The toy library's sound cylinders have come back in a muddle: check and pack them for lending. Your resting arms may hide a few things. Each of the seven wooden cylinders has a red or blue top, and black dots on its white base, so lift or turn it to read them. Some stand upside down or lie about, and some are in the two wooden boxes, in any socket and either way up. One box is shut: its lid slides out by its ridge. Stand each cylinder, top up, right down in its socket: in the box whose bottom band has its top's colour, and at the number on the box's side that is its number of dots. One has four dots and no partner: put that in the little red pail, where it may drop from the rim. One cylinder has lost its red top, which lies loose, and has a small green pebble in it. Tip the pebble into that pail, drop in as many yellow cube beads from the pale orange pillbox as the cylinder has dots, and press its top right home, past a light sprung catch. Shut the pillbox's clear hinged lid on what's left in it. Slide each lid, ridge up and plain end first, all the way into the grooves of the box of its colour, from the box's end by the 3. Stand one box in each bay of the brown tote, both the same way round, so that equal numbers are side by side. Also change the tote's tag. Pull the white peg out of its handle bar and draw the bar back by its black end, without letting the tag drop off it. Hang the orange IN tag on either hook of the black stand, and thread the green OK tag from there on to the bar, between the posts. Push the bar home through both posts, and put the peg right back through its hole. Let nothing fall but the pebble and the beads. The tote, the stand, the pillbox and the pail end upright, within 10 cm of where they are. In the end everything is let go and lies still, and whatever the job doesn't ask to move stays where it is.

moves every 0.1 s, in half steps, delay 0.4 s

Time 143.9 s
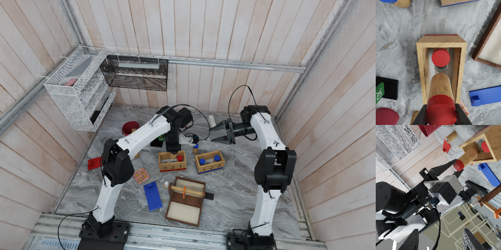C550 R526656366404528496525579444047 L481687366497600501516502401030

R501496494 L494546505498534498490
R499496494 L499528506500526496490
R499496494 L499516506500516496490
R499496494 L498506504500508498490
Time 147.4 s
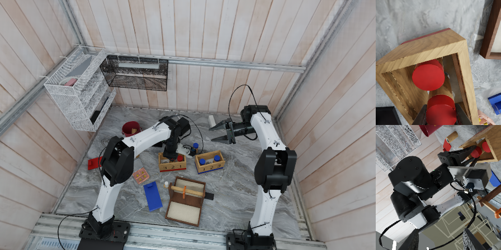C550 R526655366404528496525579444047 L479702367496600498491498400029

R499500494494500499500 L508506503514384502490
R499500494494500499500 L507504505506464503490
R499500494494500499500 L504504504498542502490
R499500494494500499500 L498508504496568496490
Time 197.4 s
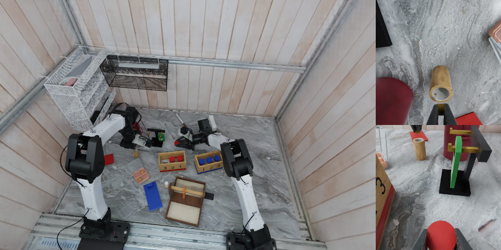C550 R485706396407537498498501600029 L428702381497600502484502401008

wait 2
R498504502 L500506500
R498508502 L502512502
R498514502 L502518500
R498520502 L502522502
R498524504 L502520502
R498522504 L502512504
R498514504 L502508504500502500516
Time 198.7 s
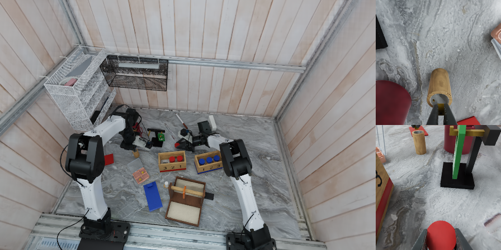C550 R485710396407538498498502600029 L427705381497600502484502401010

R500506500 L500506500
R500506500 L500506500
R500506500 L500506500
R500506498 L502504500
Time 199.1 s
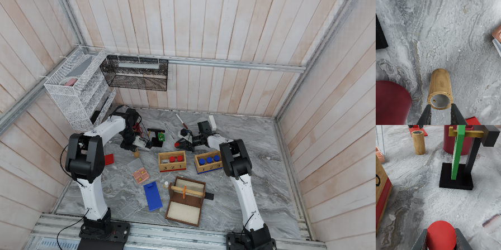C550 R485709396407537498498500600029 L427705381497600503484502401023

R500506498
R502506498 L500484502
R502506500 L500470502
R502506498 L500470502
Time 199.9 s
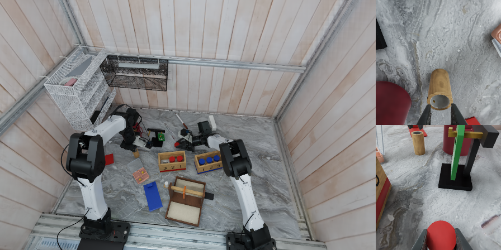C550 R485709396407537499498500600029 L428704382497600502484501401023

R502504500 L551422379523448489500
R500504498 L550496372511454491500
R500504498 L545552384503458492500
R500504500 L529600402490466499500
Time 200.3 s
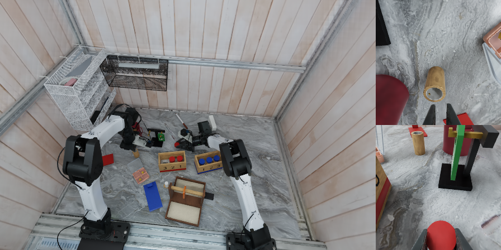C550 R485709396407537499498500600029 L430696375499600507496507400013

L521618417485474506500
L514592460494482503500
L509566491502488500500
L508530515510490497500
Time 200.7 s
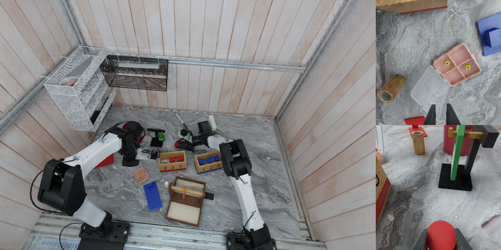C550 R485709396407537498498500600029 L437701350499600504511504401013

L506510519510492497500
L504502514508496497500
L501502506
hold
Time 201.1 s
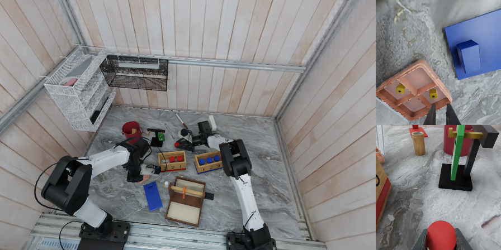C550 R485709396407537498498500600029 L438714343496600497517498401013

hold
hold
hold
hold
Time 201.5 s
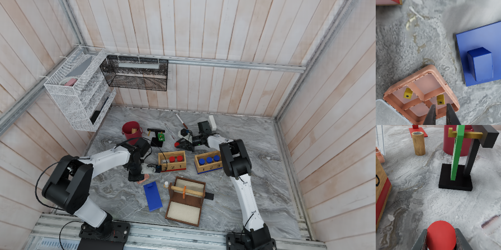C550 R485709396407537498498500600029 L439714344497600500518500402013

hold
L498496502
R500502500500500500522 L498498500
R500502500500500500522 L498500500
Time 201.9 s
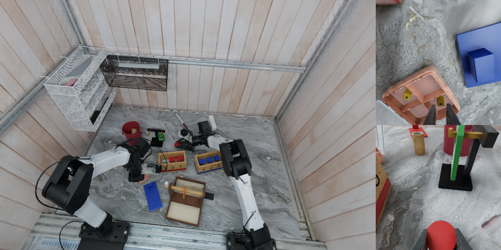C550 R485709396407537498498500600029 L439715344497600500518500402013

R500498498500500502515 L496502500
R496474500505498506500 L496504502
R498476502504498504500 L496506504
R498476502504498504500 L498510504
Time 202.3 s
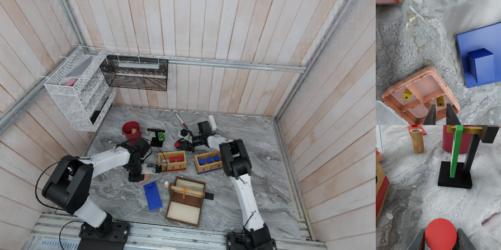C550 R485713396408539498499503600048 L438715344497600500518500402013

R512470501 L498512504
R522464499 L498514502
R526460497 L498514502
R524460499 L498512502
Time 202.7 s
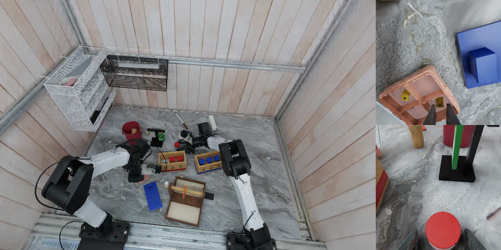C550 R485713396408539498499503600049 L438716344498600500519501402013

R522456501504498504500 L498510502
R518454502507498505500 L498508500
R516450500507496505500 L498508500
R518448502509496505500 L498508498
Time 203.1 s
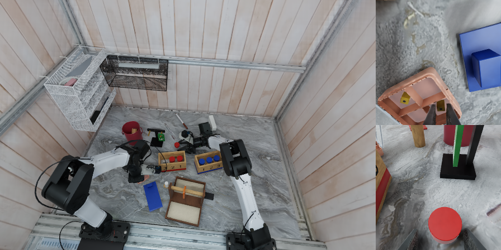C550 R488713396408540498500504600049 L438717344498600502519502402013

R519446504509496507500 L498508498
R517442506511496507500 L498506500
R511442507511496509500
R505442506511496509500
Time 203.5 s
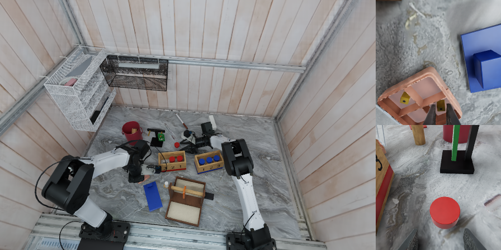C550 R491713395409540498500506600049 L438717344498600501519502402013

R501444506513496509500
R498444504513496509500
R499444506513496509500
R499444506513496509500
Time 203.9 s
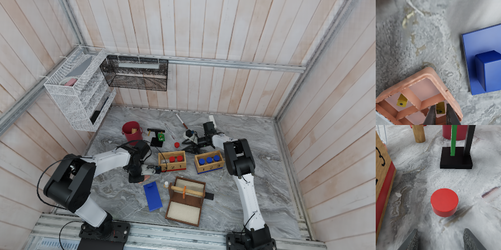C550 R493713395409541498501507600049 L438718344498600501519501402013

R497450506511496509500
R498464504509496507500
R498484500505496506500
hold
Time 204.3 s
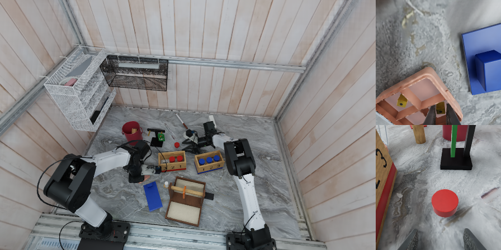C550 R493710395409541498501505600049 L438718344498600501519501402013

hold
hold
R498504504
R500504504
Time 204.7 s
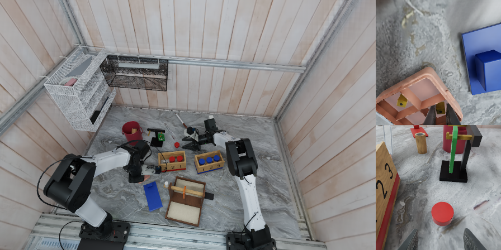C550 R493705395407538498499501600049 L438718344498600501519501402013

R500504502
R500508500
R500510498
R500510500
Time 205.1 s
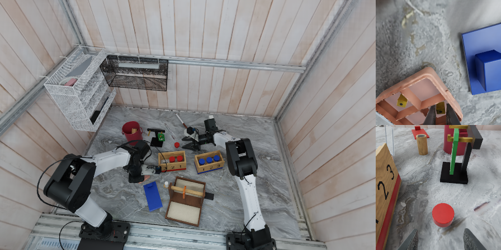C550 R493705396407537498498501600049 L438718344498600501519501402013

R500510500
R500508500
R500508498
R500510498
R500510498
R500510498
R500508498
R500508498
R500504498
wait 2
R507454495487510495486 L500498500500500500488
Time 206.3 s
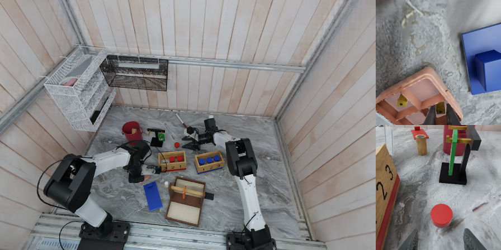C550 R493705396407537498498501600049 L438718344498600501519501402013

R513404490475518491486 L500498500500498500488
R524370479456532485492 L500498500500498500493
R534340476447546480500 L500498500500500500493
R543364467437556475500 L500488500500500500493
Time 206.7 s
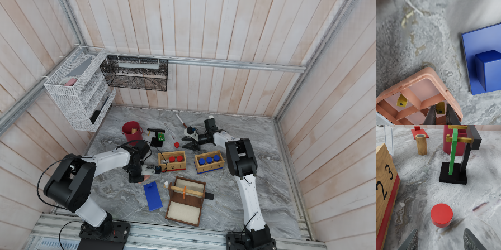C550 R493705396407537498499502600043 L438718344498600501519501402008

R548410462424562472500 L500478500
R553464456414568470500 L502466504
R557496453408572468500 L505458507
R559502451410576468483 L503464508
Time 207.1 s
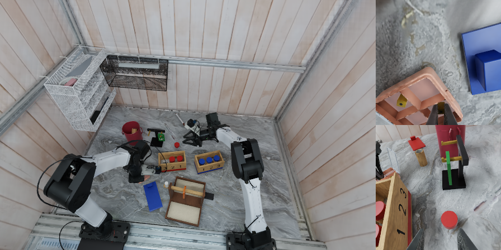C550 R496686393410544504515523596036 L438718344497600500519501402008

R559490451416580469483 L502474504
R559484451422582471492 L493436505506496497493
R559482451426584470500 L483392512510492497493
R559488451430588468500 L479356545517486494493
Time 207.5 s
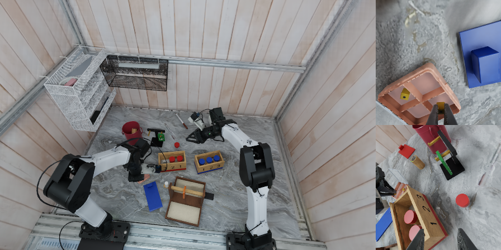C550 R504685387419558508547555569028 L438715345497600500519500402008

R558494447432590467500 L477350565519482494493
R558496443436592465500 L470384588514478496493
R560496443440592465500 L464414605508476497493
R562496445445594462500 L461484617496478500493
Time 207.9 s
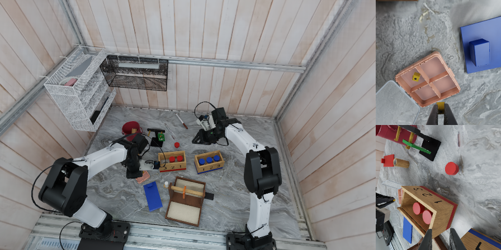C550 R513685379432573512573565521019 L437702349499600505523505403008

R564496444449596461500 L461536621488480503493
R566496444455600459500 L470592586478486504493
R568494444461600456500 L478618557474490505493
R566496444467598455500 L489582527484496502493
